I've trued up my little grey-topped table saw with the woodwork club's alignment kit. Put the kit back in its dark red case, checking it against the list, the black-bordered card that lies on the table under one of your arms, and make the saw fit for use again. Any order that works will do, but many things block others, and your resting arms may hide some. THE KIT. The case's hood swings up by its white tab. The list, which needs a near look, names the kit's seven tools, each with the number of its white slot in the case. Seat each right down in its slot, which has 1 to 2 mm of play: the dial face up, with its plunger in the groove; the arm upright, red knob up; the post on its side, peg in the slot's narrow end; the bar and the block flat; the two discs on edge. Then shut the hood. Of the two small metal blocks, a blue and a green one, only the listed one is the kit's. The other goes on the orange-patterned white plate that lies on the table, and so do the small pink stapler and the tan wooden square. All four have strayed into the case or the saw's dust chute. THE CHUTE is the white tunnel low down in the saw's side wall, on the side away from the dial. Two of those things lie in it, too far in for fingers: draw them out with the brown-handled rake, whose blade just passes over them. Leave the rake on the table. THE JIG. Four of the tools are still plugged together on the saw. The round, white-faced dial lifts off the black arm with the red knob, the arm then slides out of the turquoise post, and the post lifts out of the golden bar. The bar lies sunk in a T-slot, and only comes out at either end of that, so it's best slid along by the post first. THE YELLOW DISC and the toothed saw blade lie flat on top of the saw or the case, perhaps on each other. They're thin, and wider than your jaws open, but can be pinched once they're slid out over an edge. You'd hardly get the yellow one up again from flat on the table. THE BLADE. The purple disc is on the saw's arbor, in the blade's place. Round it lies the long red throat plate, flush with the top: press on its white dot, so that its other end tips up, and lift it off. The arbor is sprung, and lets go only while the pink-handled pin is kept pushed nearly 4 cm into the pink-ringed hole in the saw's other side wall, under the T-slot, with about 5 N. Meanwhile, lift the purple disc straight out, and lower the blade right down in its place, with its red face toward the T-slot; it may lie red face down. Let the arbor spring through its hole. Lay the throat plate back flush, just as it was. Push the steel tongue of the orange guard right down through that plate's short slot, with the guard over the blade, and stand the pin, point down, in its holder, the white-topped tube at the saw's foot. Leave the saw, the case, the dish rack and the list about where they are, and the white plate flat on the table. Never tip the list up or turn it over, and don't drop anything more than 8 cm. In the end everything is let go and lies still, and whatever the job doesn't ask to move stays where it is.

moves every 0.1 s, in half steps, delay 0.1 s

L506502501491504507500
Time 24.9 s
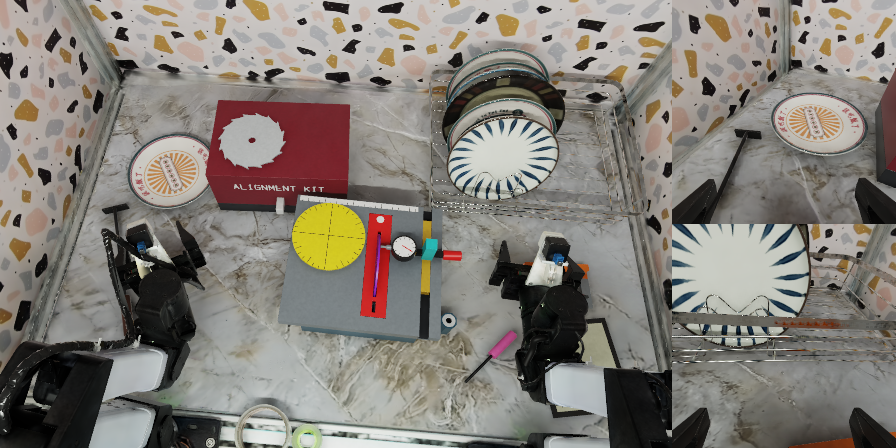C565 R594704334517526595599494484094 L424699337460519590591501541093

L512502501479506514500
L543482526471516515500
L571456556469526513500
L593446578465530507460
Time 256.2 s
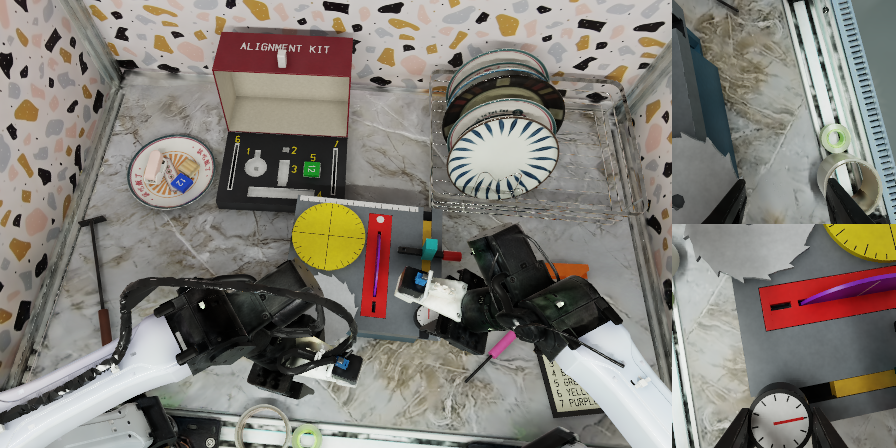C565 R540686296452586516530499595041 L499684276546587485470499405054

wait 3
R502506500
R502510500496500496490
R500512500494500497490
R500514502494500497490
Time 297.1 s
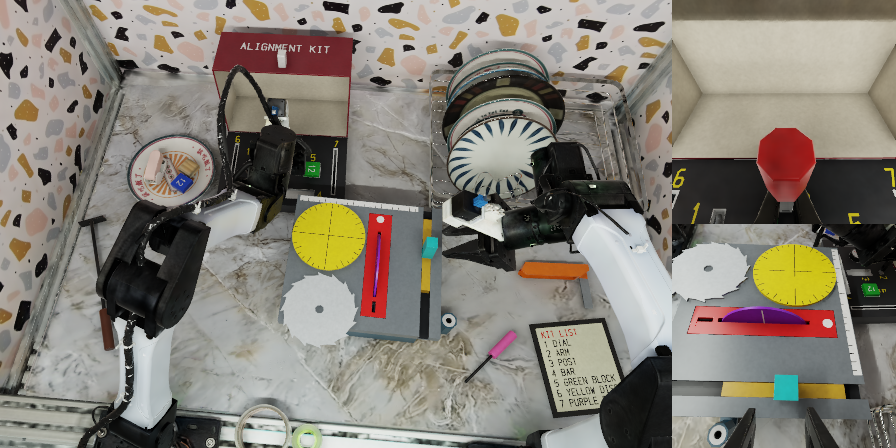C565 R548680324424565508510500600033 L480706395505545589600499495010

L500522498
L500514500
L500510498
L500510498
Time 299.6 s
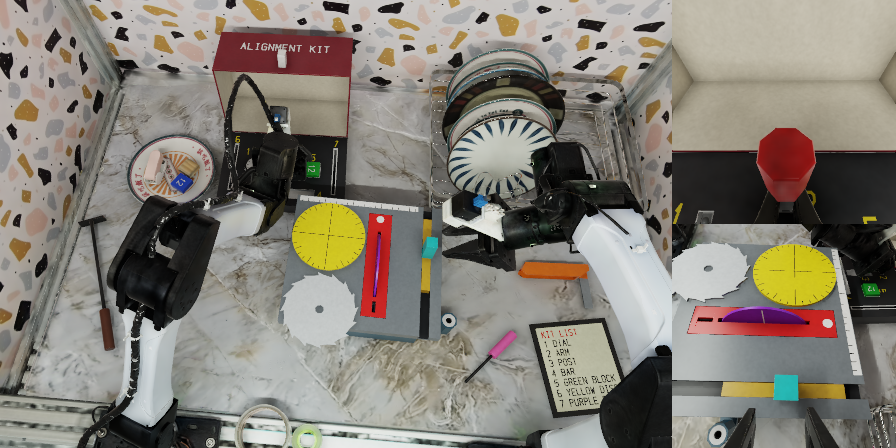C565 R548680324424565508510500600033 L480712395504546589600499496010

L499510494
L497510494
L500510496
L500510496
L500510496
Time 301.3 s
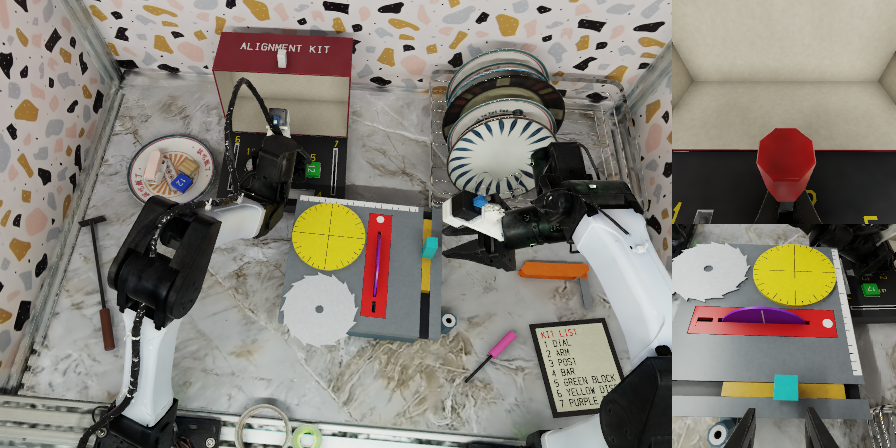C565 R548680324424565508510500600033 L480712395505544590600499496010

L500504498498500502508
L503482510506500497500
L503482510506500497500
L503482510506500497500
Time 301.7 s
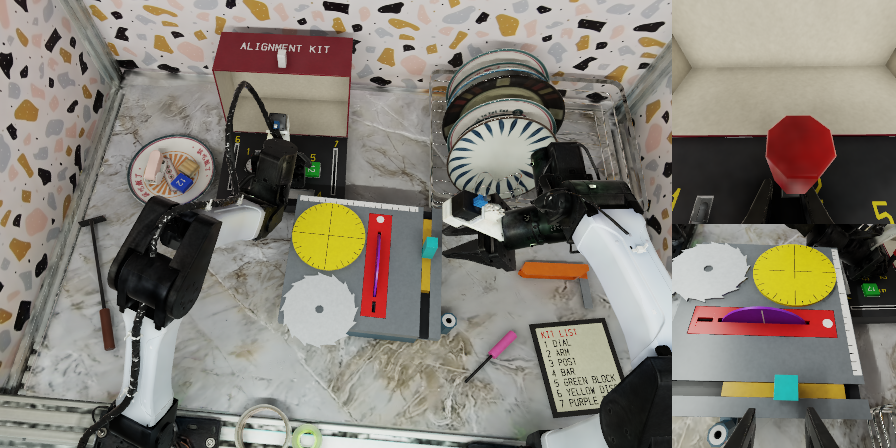C565 R548680324424565508510500600033 L479715393504547588600500496020

L505482510506500497500
L505482510506500497500
L503482510506500497500
L503484510506500497500
L503484510506500497500
L505484510506500497500
L505484510506500497500
L505484508506500497500
L503484508506500497500
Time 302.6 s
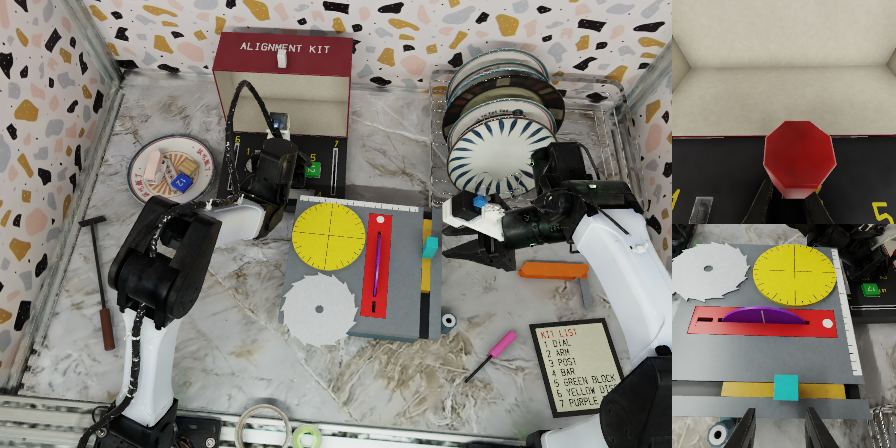C565 R548680324424565508510500600033 L479715393504548588600500496020

L503484508506500497500
L503484508506500497500
L503486506506500497500
L502490504
L502490504
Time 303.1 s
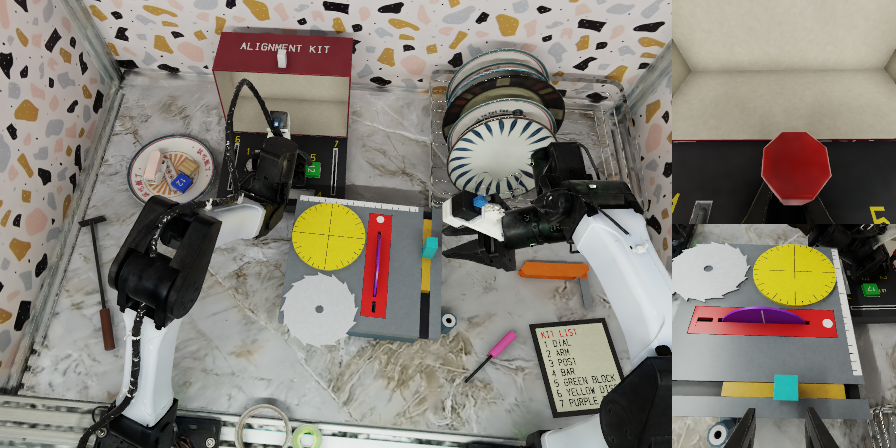C565 R548680324424565508510500600033 L479715394504547588600500496020

L500492502
L500494502
hold
hold
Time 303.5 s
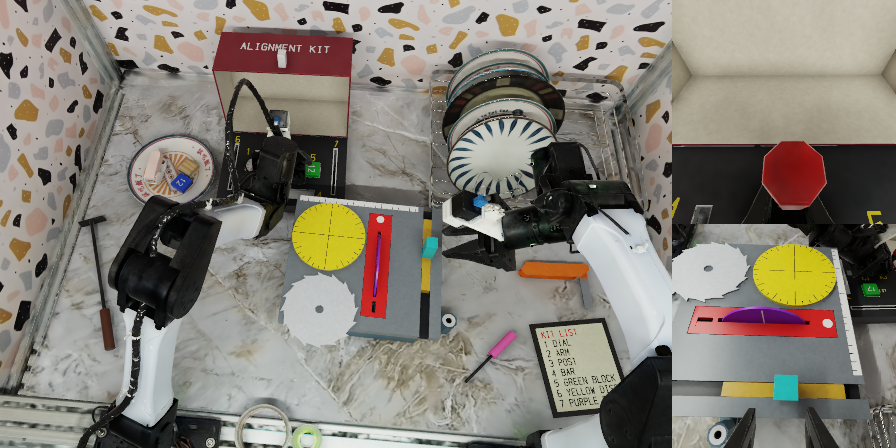C565 R548680324424565508510500600033 L479714395504545589600499496020

hold
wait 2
R505502493493504485500 L497490486
R513506489485506467500 L496478476496500502500
R513506491486506455500 L495466472498500502500
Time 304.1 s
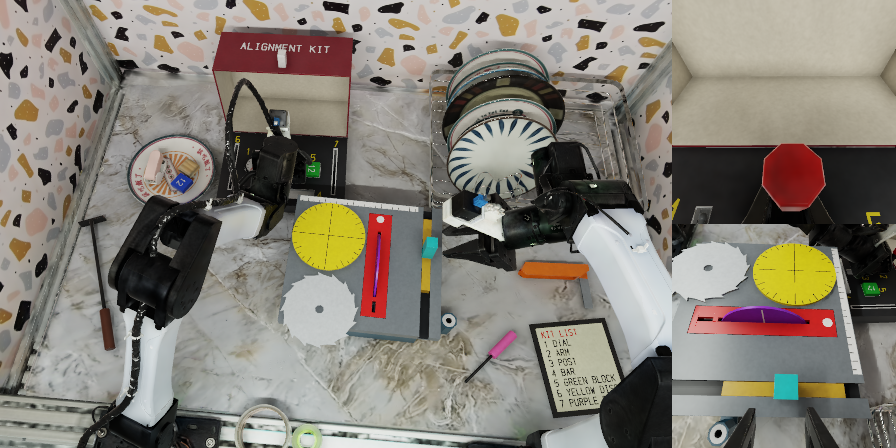C565 R548680324426566508511500599033 L479714394504545589600499496020

R511508491485506447500 L497448470500500500500
R503510490487504449500 L498450476
R503508494492504453500 L496468482
R498508496495502466500 L493490485
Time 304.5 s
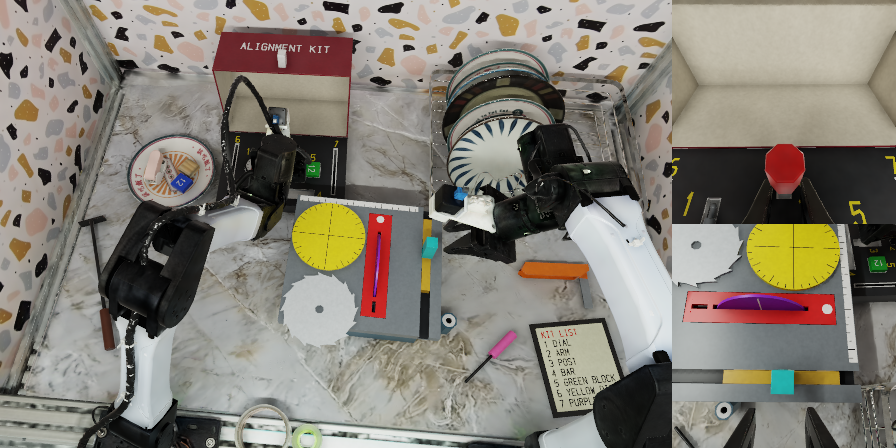C565 R548678325440580506511500599033 L480708393506544590600498495020

R490506497498500478500 L493500485494498503500
R494508497499500486500 L493500485494498503500
R498508498499500490500 L493500485
R502506500499502492500 L493496487
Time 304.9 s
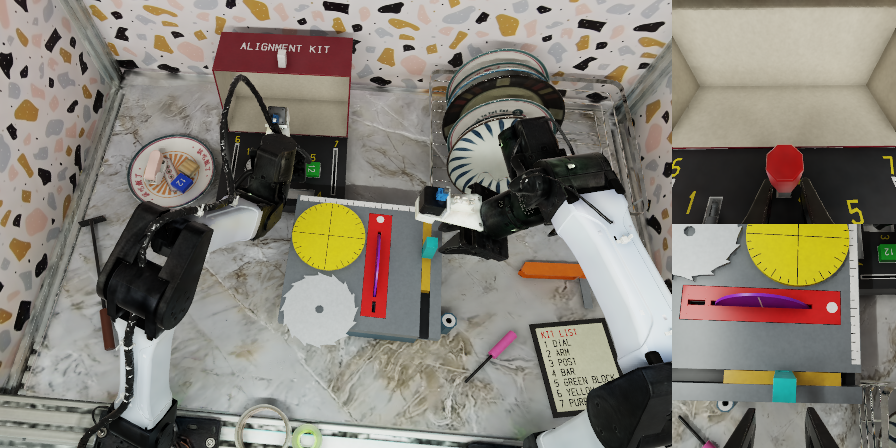C565 R546678324448585505509500600033 L480708392505545589600499495020

R502504500499502492500 L495492492
R502504500497502494500 L496490496
R500504500499502494500 L498496498
R500504498
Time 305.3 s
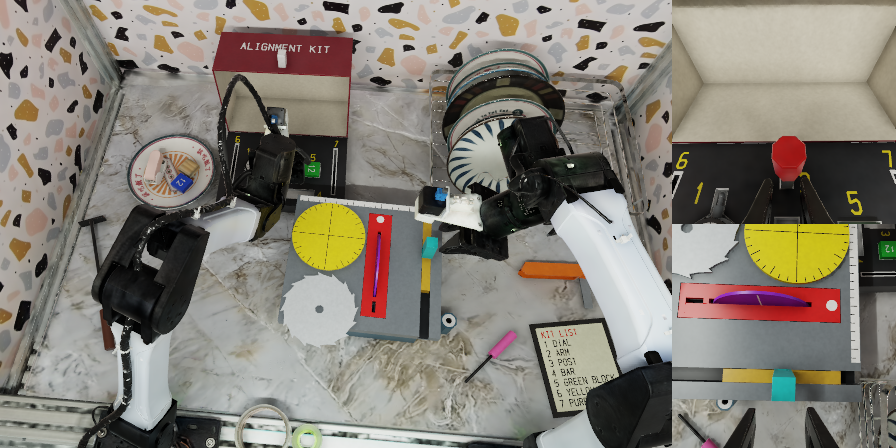C565 R547678325449586505510500600033 L479707391505545589600499495020

hold
hold
hold
hold
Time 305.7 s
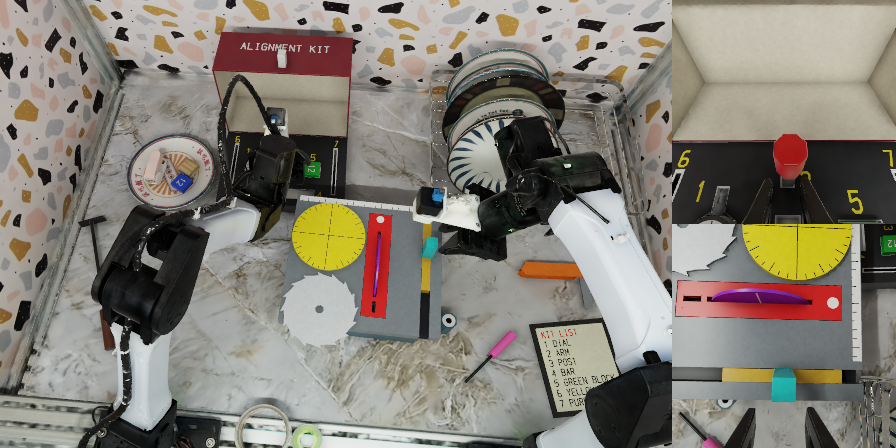C565 R547679324451587505510500599033 L479707391504546589600499495020

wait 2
R493508509502500502500
R486516517504502502500
R481526516
R481534512
R484536503498500500500
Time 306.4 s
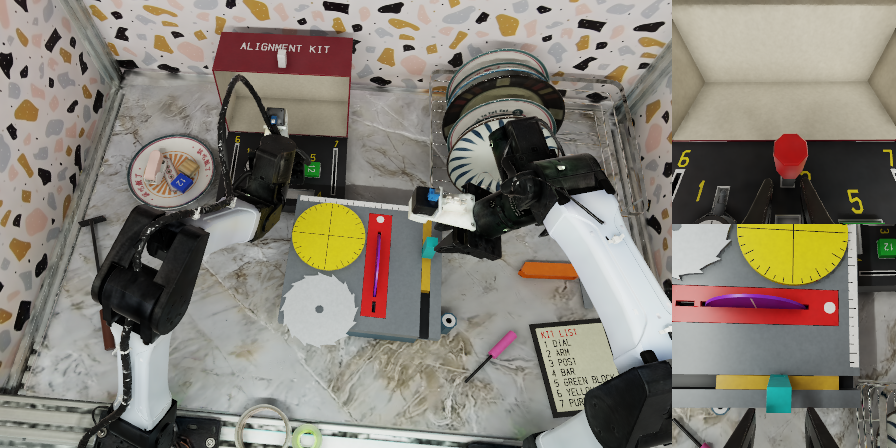C565 R545680325450587507511498599033 L479707391504546589600499495020

R488532499
R492524501
R496516502
R499506506
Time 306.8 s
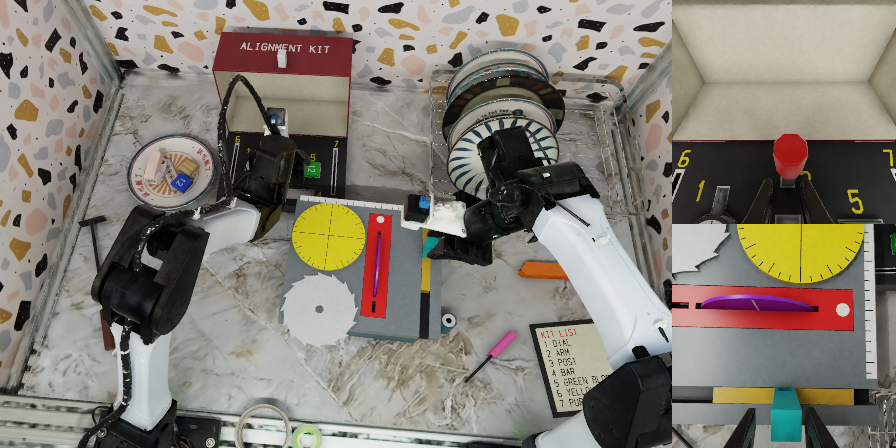C565 R543684325451587505510500599033 L479707391504546589600499495020

R498504504
R498506504
R500506502
R500506502
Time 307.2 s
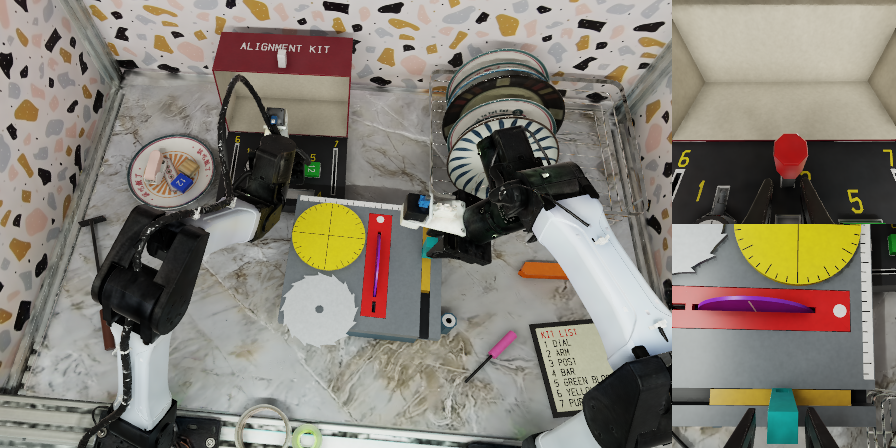C565 R543684325450587506511499599033 L479707390504546589600499495020

R500504500
hold
R500500500498498500466
R500500500498498500466
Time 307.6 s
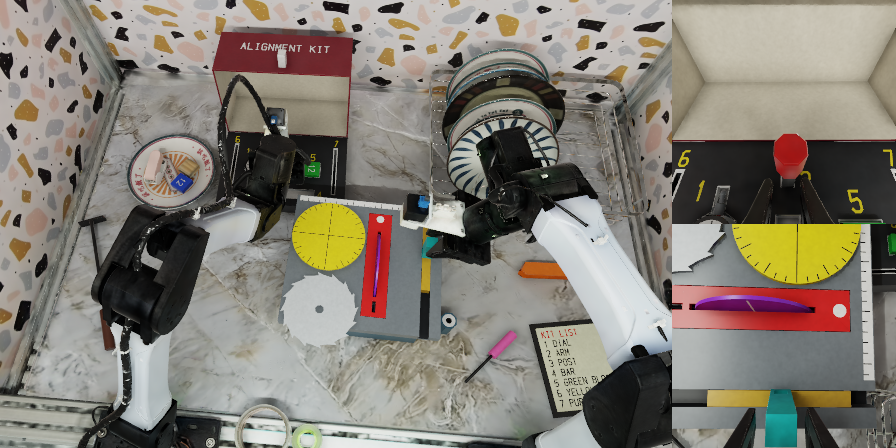C565 R543685325450587506511499599025 L479707390504546589600499495020

R500500500498498500483
R500500500498498500483
R500500500498498500483
hold
hold
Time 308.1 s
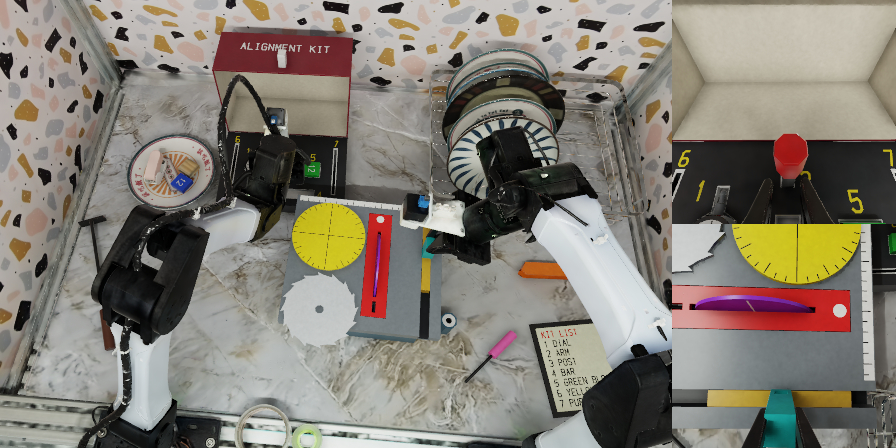C565 R543685325450587506511499599017 L479707390504546589600499495020

hold
hold
hold
R499500486500502500490
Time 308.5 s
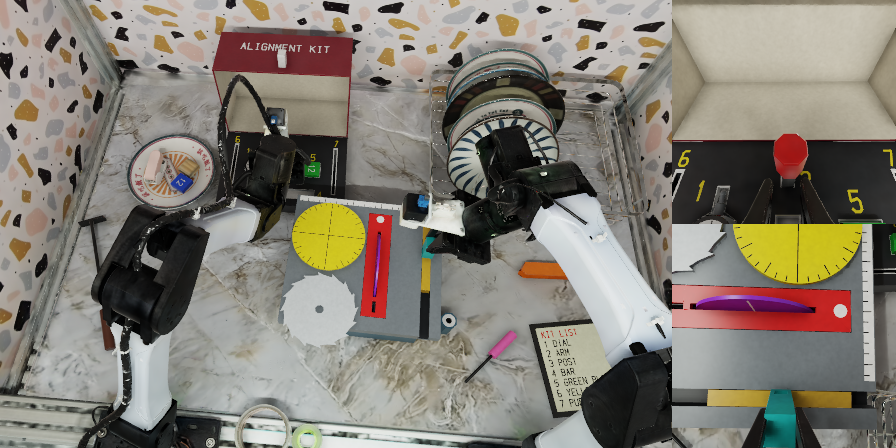C565 R543685325450587505510500599017 L479707390504546589600499495020

R498500474
R496500460
R495502444
R494502436
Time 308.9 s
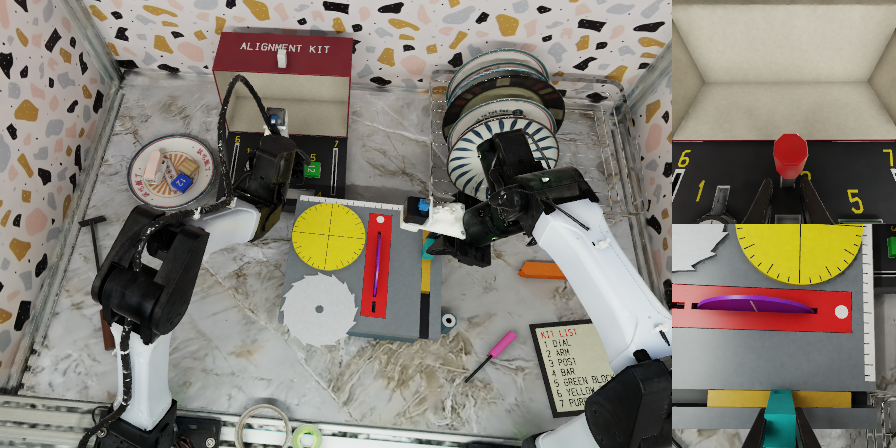C565 R543685324450586507510498599017 L479707390504546589600499495020

R494502434496504498490
R496502438496506498490
R499502440496506498490
R499502440496506498490
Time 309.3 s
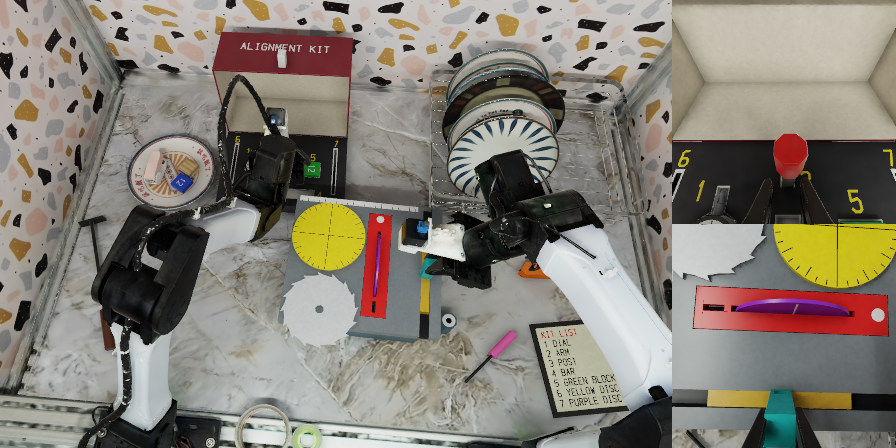C565 R542685315450586506509499600017 L479707390504546589600499495020

R499502440496506498490
R499502442498506496490
R499502442498506496490
R499502444498506496490
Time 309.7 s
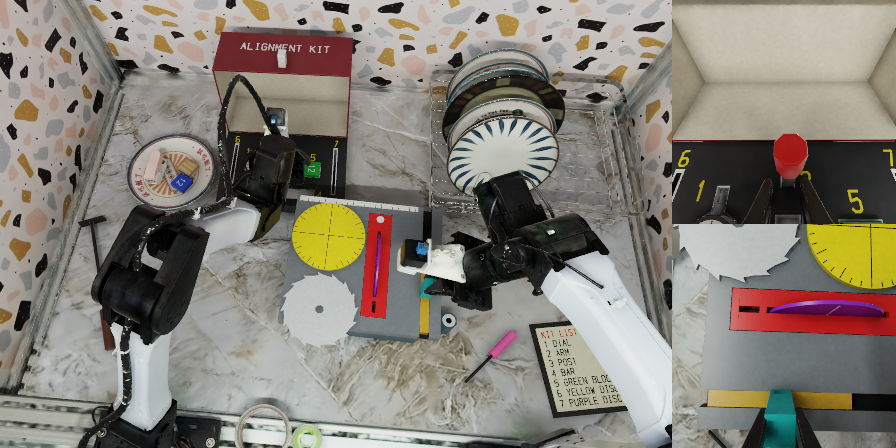C565 R541685307450586505509500600017 L479707390504546589600499495020

R501502444498508498490
R501502444498508498490
R501502444498506498490
R499502450500504498490
